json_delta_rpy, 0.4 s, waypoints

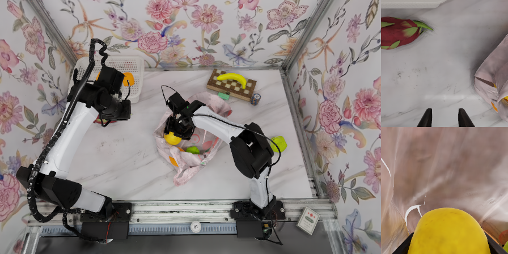R 306 39 89, 4 40 -92, -15 -90 -40, 65. L 317 218 246, 32 1 -95, 1 -100 0, 30. Camera -89 -37 931, 46 0 -89, -1 -100 -1

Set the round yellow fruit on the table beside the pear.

{"right": {"position": {"x": -13.5, "y": -38.7, "z": 49.5}, "rotation": {"roll": -17.7, "pitch": -9.2, "yaw": -3.4}, "grip": 0.64}, "left": {"rotation": {"roll": 0.0, "pitch": -0.1, "yaw": 0.1}, "grip": 0.31}}
